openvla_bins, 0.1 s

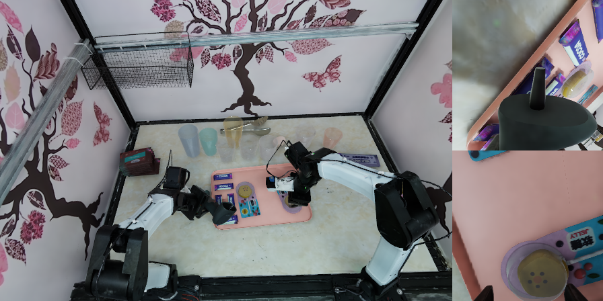R 236 172 890, -14 61 78, 14 -77 62, 56. L -61 194 888, 61 25 76, 44 -90 -6, 33. Camera 886, -5 -61 -79

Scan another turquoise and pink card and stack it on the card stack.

128 128 128 128 128 128 166 128 128 128 128 128 128 0
